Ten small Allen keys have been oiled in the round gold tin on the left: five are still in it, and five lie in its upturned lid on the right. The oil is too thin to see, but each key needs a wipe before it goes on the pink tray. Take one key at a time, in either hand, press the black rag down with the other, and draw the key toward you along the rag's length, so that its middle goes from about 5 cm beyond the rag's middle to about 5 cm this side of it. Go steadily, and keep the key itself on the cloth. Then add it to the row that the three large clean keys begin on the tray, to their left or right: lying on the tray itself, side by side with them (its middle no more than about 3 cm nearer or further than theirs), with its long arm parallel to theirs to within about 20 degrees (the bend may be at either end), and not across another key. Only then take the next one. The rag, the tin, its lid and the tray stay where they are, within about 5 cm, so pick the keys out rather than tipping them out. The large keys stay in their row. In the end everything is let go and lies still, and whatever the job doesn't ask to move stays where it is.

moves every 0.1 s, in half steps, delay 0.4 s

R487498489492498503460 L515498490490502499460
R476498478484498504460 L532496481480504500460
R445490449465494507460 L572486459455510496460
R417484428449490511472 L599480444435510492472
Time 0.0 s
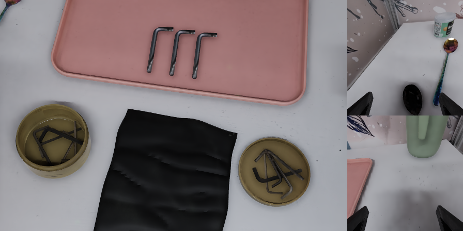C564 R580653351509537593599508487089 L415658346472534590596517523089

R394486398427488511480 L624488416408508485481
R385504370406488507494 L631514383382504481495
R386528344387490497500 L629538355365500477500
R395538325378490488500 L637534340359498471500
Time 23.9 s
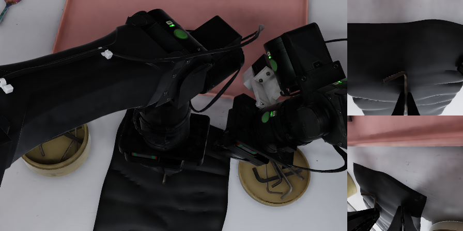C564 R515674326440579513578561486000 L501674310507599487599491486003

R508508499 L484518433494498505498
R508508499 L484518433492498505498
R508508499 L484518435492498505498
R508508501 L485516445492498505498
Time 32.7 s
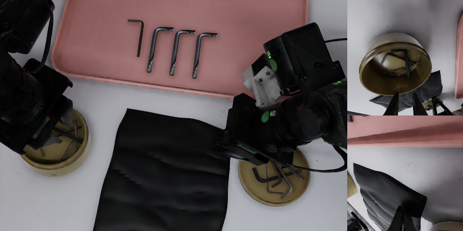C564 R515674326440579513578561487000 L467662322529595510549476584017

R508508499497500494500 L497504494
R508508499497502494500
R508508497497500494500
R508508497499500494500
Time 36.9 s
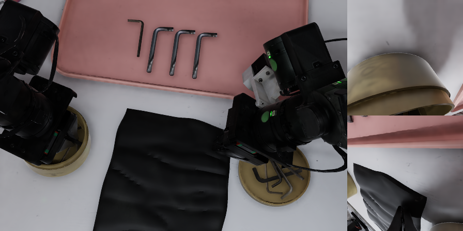C564 R515674326440579513578561487000 L468674325532594514538474589005

R508508497497500494500 L501476514510502497496
R508508495497500494500 L501476514510502497496
R506508495497500494500 L503476514510502495496
R508508495497500494500 L503480512508502495496
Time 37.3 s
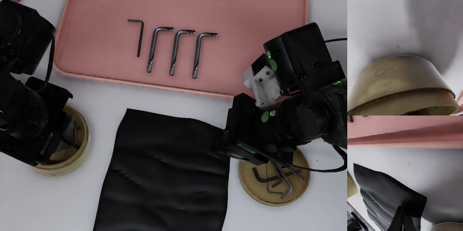C564 R515674326440579513578561487000 L467674324530595512537477590005

R508508497497500494500 L503488510506502497496
R508508497497500494500 L502496504
R508508497497500494500
R508508497497500494500
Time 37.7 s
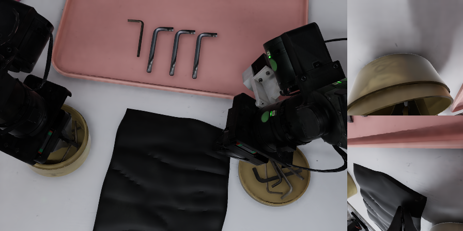C564 R515674326440579513578561487000 L466672324531594513538475589004

R508508497497500494500
R508508495497500494500
R508508495497500494500
R508508495497500494500 L502486502
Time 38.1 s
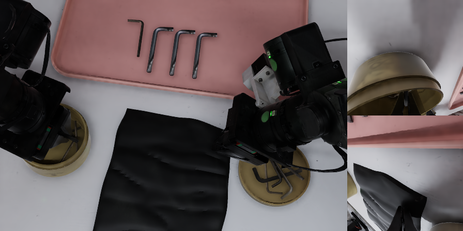C564 R515674326440579513578561487000 L467671325531594515538473589004

R508508497497500494500 L502472500
R508508497497500494500 L500448500
R508508497497500494500 L500430496
R508508495497500494500 L513440491494514503496
R508508495497500494500 L527460483488530503496
R508508495497500494500 L560488474481566508496
R508508497497500494500 L591512463473596513496
R508508495497500494500 L618530454468628519496
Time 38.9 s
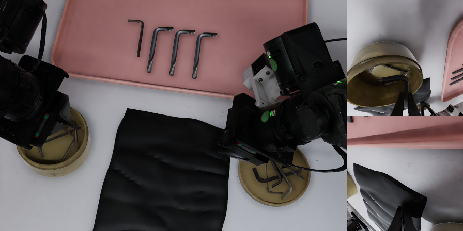C564 R515674326440579513578562487000 L467662328533593518538469587004

R508508497497500494500 L625532444466646523496
R508508495497500494500 L613544441470646527496
R508508495497500494500 L592558437473638529496
R508508495497500494500 L546562437475606531496
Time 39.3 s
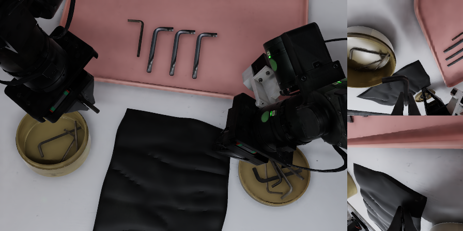C564 R515674326440579513578562487000 L479656329533594507564472572004

R508508497497500494500 L511560447477578530496
R508508497497500494500 L479540454480546526496
R508508495497500494500 L469524469484524520496
R508508495497500494500 L469516475487512515496
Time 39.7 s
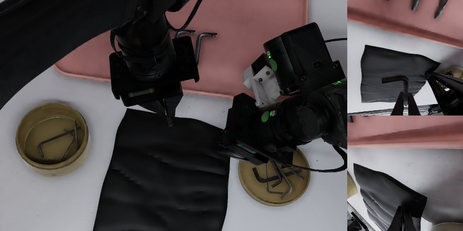C564 R515674326440579513578562487000 L504661326521596483597481513004

R508508495497500494500 L478516480489506511496
R508508495497500494500 L484518483491504511496
R508508497497500494500 L486518483491502509496
R508508497497500494500 L489518485491500509496
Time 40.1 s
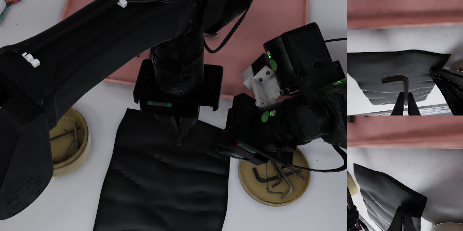C564 R515674326440579513578562487000 L505665321508597475599489489004

R508508497497500494500 L491516489493500507496
R508508495497500494500 L493516491495500507496
R508508495497500494500 L496508496
R508508495497500494500
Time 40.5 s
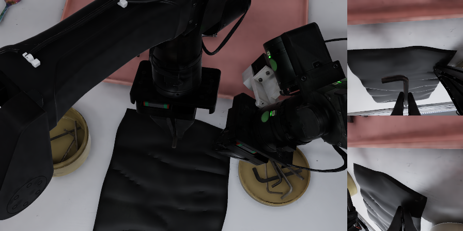C564 R515674326440579513578562487000 L503665320506596473599490487004

R508508497497500494500
R508508497497500494500
R508508495497500494500
R508508495497500494500 L502506500498500500496
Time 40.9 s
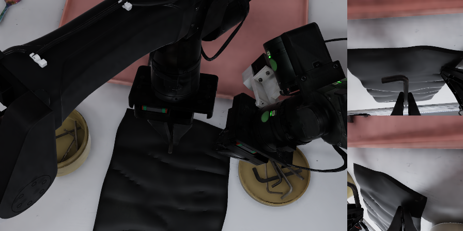C564 R515674326440579513578562487000 L502667319503596471599493487004

R508508495497500494500 L502512500496500500496
R508508497497500494500 L502522502492500501496
R508508495497500494500 L502528504490500499496
R508508495497500494500 L504528504488500499496
R508508495497500494500 L500526500486500499496
R508508497497500494500 L497514494488498499496
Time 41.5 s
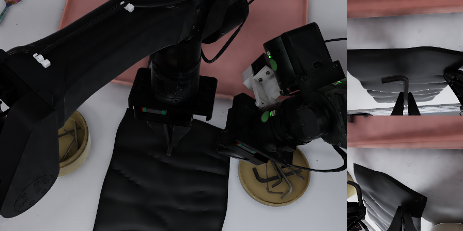C564 R515674326440579513578562487000 L502669319502595469599494487004

R508508497497500494500 L497514488492500499496
R508508495497500494500 L493514473494500499496
R508508495497500494500 L492514457494500501496
R508506495497500494500 L488512443492498501496
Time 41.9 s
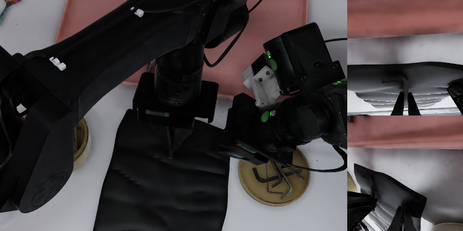C564 R515674326440579513578562487000 L502673319501594466599495487004

R508506495497500494500 L485512433490498503496
R508506497497500494500 L487512425488498505496
R508506497497500494500 L486512417485498508496
R508506497497500494500 L488512413485498508496
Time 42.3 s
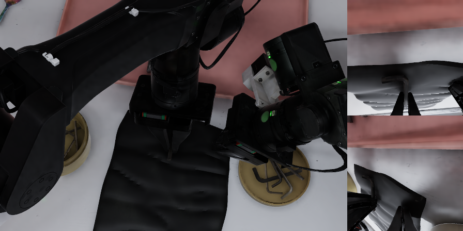C564 R515674326440579513578562487000 L502673318503594467599492487004

R508506495497500494500 L487512411485496508496
R508506495497500494500 L485512405483498510496
R508506495497500494500 L485512405483498508496
R508506497497500494500 L485510407483496508496
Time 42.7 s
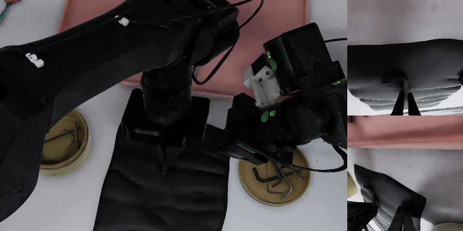C564 R515674326440579513578562487000 L500673313505595470599491486004

R508506497497500494500 L483510405481496508496
R508506495497500494500 L485510403481496508496
R508506495497500494500 L483510403481496508496
R508506495497500494500 L485506411481496508496
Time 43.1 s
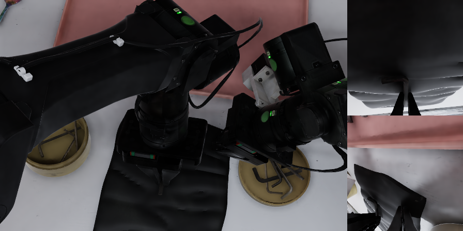C564 R515674326440579513578562487000 L499674306504595471599491486004

R508506497497500494500 L486502421479496508496
R508506497497500494500 L488474437478496506496
R508506497497500494500 L487444447480496506496
R508506495497500494500 L479424470484496504496
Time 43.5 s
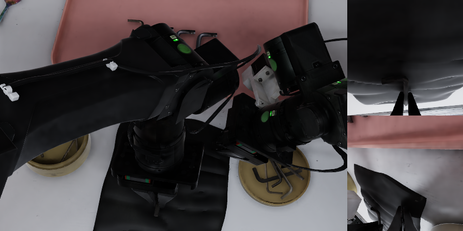C564 R515674326440579513578562487000 L498674298504596472599492486004

R508506495497500494500 L476410500494496501496
R508506495497500494500 L480422566511494489496
R508506497497500494500 L475440613523494484496
R508506497497500494500 L469460660534494483496
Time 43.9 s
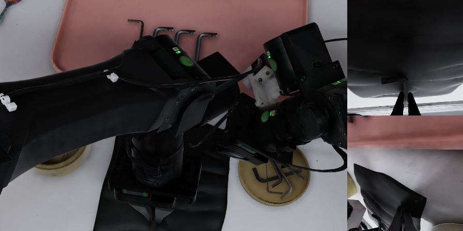C564 R515674326440579513578562487000 L496672293501594466599495487004

R508506497497500494500 L472472684541496484496
R508506495497500494500 L479486697545500484496
R508506495497500494500 L481498703545500486496
R508506495497500494500 L482502693545502486496
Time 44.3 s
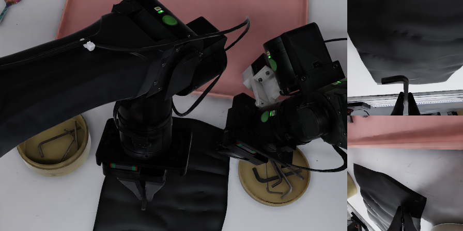C564 R515674326440579513578562487000 L493664302505595469599492491004

R508506495497500494500 L488496688545502486496
R508506495497500494500 L493492653539504488496
R510506495497500494500 L498490627533504491496
R510506497497500494500 L499496576522504494496
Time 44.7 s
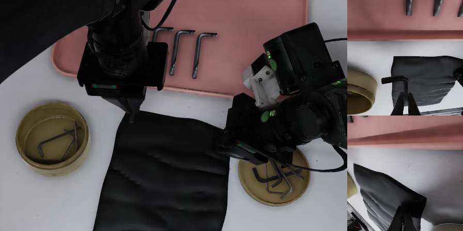C564 R515674326440579513578562487000 L489663332513598488599486494004

R508506495497500494500 L498500546516504494496
R508506495497500494500 L497506528510504497496
R508506495497500494500 L495512527510502497496
R508506495497500494500 L497510526510500497496
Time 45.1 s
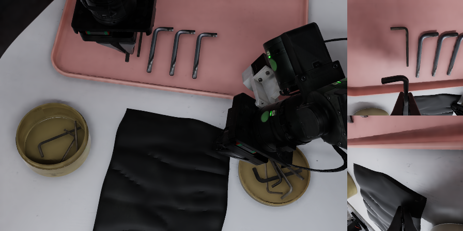C564 R515674326440579513578562487000 L487664355517598505598483492004

R508506495497500494500 L496512524508500497496
R508506495497500494500 L500502524510500495496
R510506497497502494500 L502500522510500495496
R508506495497500494500 L502500520508500495496
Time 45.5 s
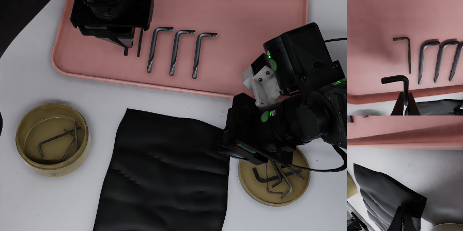C564 R515674326440579513578562487000 L486665357517598506598483491004

R508506495497500494500 L502496520508500495496
R508506495497500494500 L502494520510500495496
R508506495497500494500 L502494518508500495496
R508506495497500494500 L503494512506500497496
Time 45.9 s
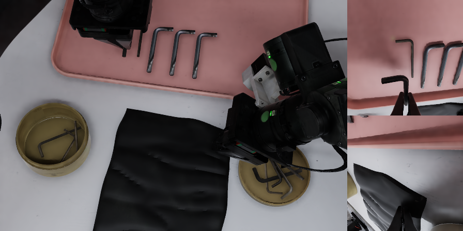C564 R515674326440579513578562487000 L485667358517598506598483491004

R510506495497500494500 L505490508
R510506495497502494500 L502492504
R508508495497500494500 L502492502
R508508495497500494500 L502492502
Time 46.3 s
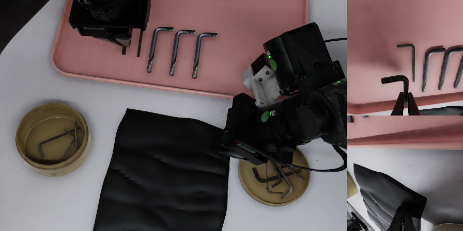C564 R515674326440579513578562487000 L485668360518598508598482491004

R510508495497500494500 L502492500
R510506495497500494500 L502492500
R508506495497500494500 L502492500
R508506495497500494500 L502492500
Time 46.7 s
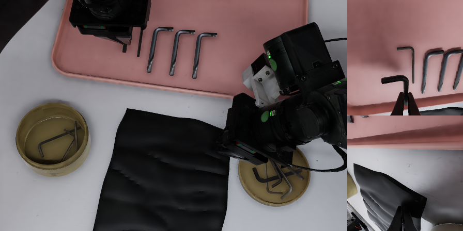C564 R515674326440579513578562487000 L485668361519598509598482490004

R508508495497500494500 L502492500
R508508495497500494500 L502492500
R508506495497500494500 L502494498
R508506495497500494500 L500496498
R508508495497500494500
R510508495497500494500
R510506495497500494500
R508508495497500494500
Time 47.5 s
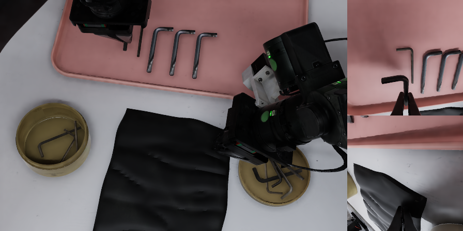C564 R515674326440579513578562487000 L485667361519598510598482490004

R508508495497500494500
R508508495497500494500 L500504502
R508506495497500494500 L498510504
R508508495497500494500 L498522504
R510508495497500494500 L499534506
R510508495497500494500 L498540504
R508508495497500494500 L498538504
R508508495497500494500 L498530504
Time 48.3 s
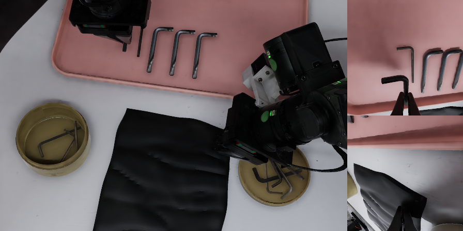C564 R515674326440579513578562487000 L485667361519598509598482490004

R508508495497500494500 L498524504
R508508495497500494500 L498520502
R508508495497500494500 L496518500
R508508495497500494500 L496518500498500500514
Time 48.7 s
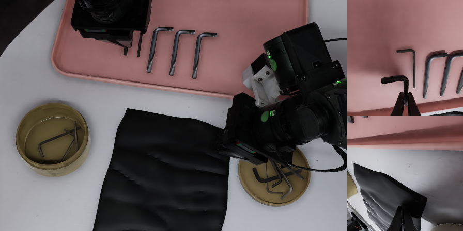C564 R515674326440579513578562487000 L485670361519598509598482490004

R510508495497500494500 L496518498498500500506
R510508495497500494500 L496514500
R510508495497500494500 L496512500
R507508493497500494500 L496506502
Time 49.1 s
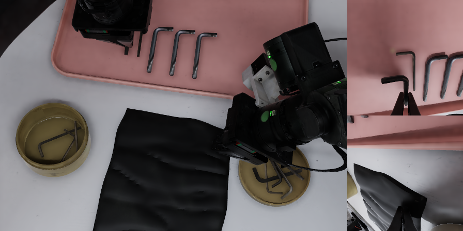C564 R515674326440579513578562487000 L486671361519598510598482490005

R507508493497500494500 L498506500
R508508495497500494500 L498506500
R510508495497500494500 L498500498
R510508495497500494500 L500492498
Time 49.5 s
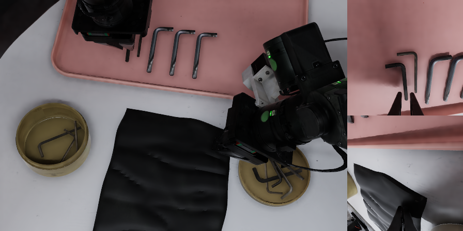C564 R515674326440579513578562487000 L485672361519598510598482490010

R508508495497500494500 L500470498
R507508493497500494500 L500450498
R508508495497500494500 L498424496
R508508495497500494500 L495416490498502502500
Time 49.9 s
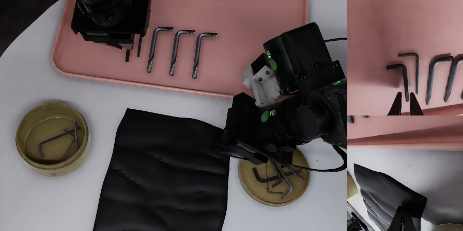C564 R515674326440579513578562487000 L485673362519598510598482490010

R510508495497500494500 L475434454493520507500
R510508495497500494500 L458452424489540511500
R508508495497500494500 L432480374486570519506
R507508493497500494500 L420476355492594521506
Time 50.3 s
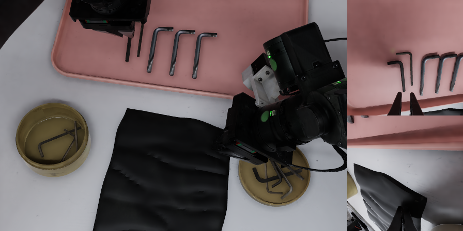C564 R515674326440579513578562487000 L486664363520597513598481490010

R507508493497500494500 L415474351502612518500
R510508495497500494500 L420476361510624515500
R510508495497500494500 L433496388513614513500
R510508495497500494500 L447514409513602511500
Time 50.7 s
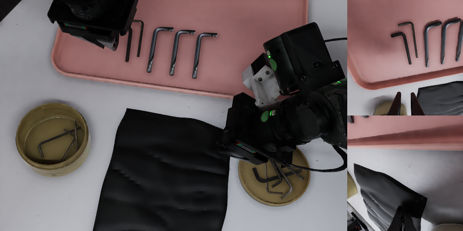C564 R515674326440579513578562487000 L478660349515599501595486471013

R507508493497500494500 L473518454511570507500
R507508493497500494500 L494518482508546503500
R508508495497500494500 L507506505508526499500
R510508495497500494500 L509502505506514499500
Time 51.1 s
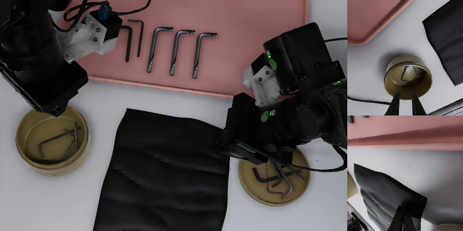C564 R515674326440579513578562487000 L461658324505600494568492427015

R510508495497500494500 L508496499504508500500
R508508495497500494500 L508496497
R507508493497500494500 L507496493
R507508493497500494500 L507494491
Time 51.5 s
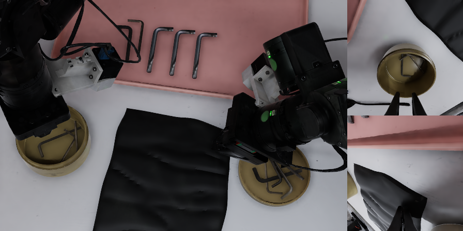C564 R515674326440579513578562487000 L458661321502600497550496414015

R510508495497500494500 L505494491
R510508495497500494500 L502494496
R510508495497500494500 L500496498
R507508493497500494500
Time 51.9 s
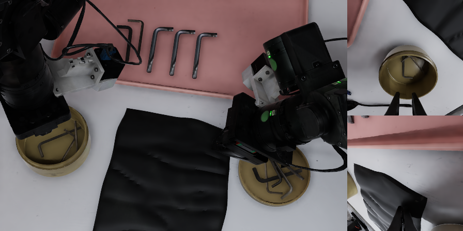C564 R515674326440579513578562487000 L458661321502600498548497413015

R507508493497500494500
R507508493497500494500
R510508495497500494500
R510508495497500494500
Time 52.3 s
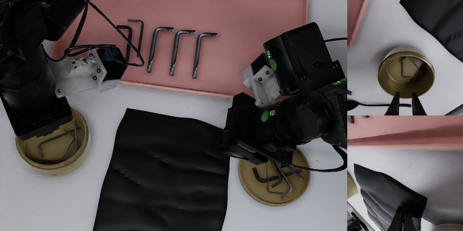C564 R515674326440579513578562487000 L459660321502600499548498412015

R510508495497500494500
R507508493497500494500
R507508493497500494500
R507508493497500494500 L498514504
R510508495497500494500 L499528508
R510508495497502494500 L495552515500502500500
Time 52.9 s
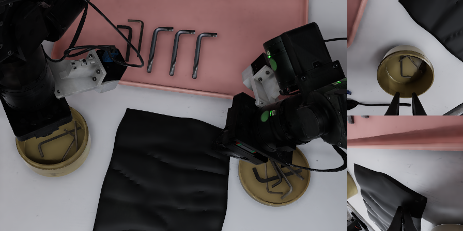C564 R515674326440579513578562487000 L459660320502600498548497412015

R510508495497500494500 L494574521
R509508493497500494500 L498576520
R510508495497500494500 L496570520
R507508493497500494500 L498554520
R507508493497500494500 L498546518
R507508493497500494500 L497540514
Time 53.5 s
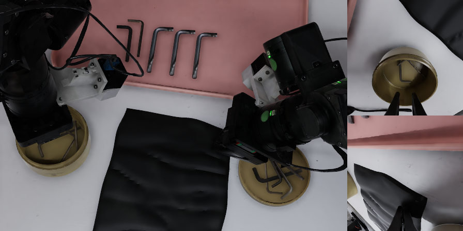C564 R515674326440579513578562487000 L459666320502600497546497411015

R510508495497500494500 L497536510
R510508495497500494500 L495528509
R510508495497500494500 L495524507
R507508493497500494500 L493520507
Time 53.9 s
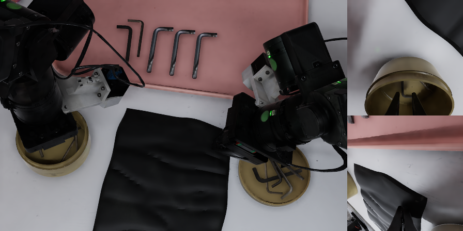C564 R515674326440579513578562487000 L459672322502600498546497411015

R507508493497500494500 L492520505
R507508493497500494500 L492520503
R510508495497500492500 L492520503
R510508495497500492500 L494518503
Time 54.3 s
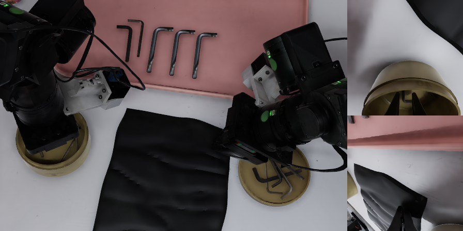C564 R515674326440579513578562487000 L459674322503600499546498411015

R510508495497502494500 L496510500
R510508495497502494500 L498504502
R510508495497502494500 L498504502
R510508495497502494500 L500504500
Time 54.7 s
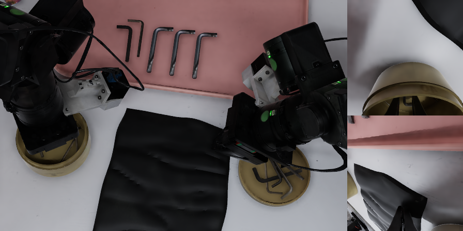C564 R515674326440579513578562487000 L458676322502600498546497411015

R510508495497502494500
R510508495497502494500
R510508495497500492500
R510508495497500492500
R510508495497502494500
R510508495497502494500
R510508495497502492500
R510508495497502492500 L500504500500500500484
R512508495497502494500 L500504500500500500484
R512508495497502494500 L498504498
R510508495497502492500 L498504498
R509508493497500494500 L498504498
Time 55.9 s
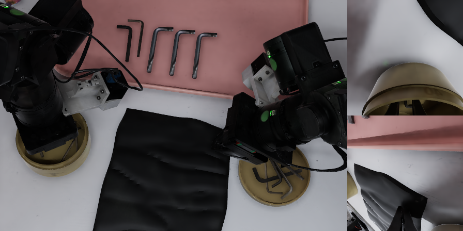C564 R515674326440579513578562487000 L458676323502600498546497411010

R510508495497500494500 L498504498
R512508495497502492500 L498498498
R509508493497500492500 L498494498
R509508493497500494500 L490488499
R510508495497502492500 L484482502
R510508495497502492500 L478456502
R510508495497500492500 L476430504
R512508495497502494500 L484402504
R512508495497502494500 L499376506
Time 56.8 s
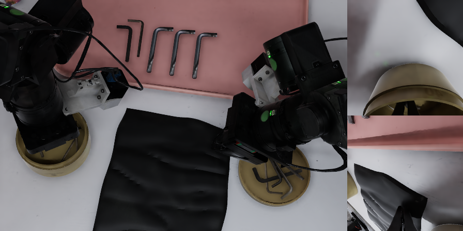C564 R515674326440579514578562487000 L458676323503600498546497411003

R510508495497502492500 L534386501504484500498
R509508493497500492500 L564406492500464502498
R510508495497500492500 L613436479492430505498
R510508495497502494500 L648462472485404508498
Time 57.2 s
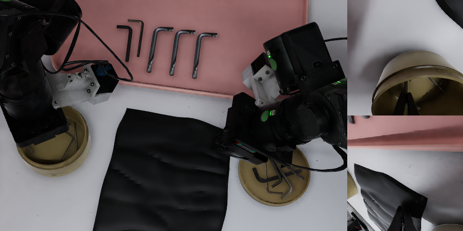C564 R515674326440579514578562487000 L455672324501600495547495412003

R512508495497502494500 L664492468478384506498
R512508495497502492500 L665504464478372504498
R510508495497502492500 L633510465480382502498
R509508493497500492500 L608512470484398502498
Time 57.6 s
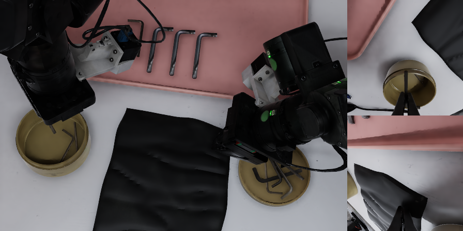C564 R515674326440579514578562487000 L468662326502600497561497421003

R512508495497502492500 L560494476488428501498
R512508495497502492500 L531478485492454501498
R512508495497502492500 L511466489496474498498
R512508495497502492500 L507462491500486498498
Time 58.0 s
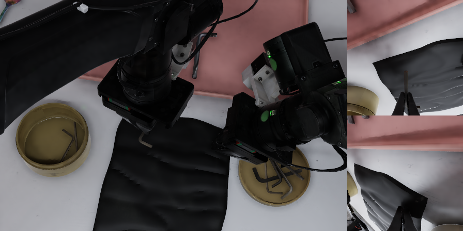C564 R515674326440579514578562487000 L495668323503599489592493461003

R512508495497502494500 L505464493500492498498
R512508495497502492500 L503464494
R510508495497502492500 L504468496
R509508493497500492500 L502474498
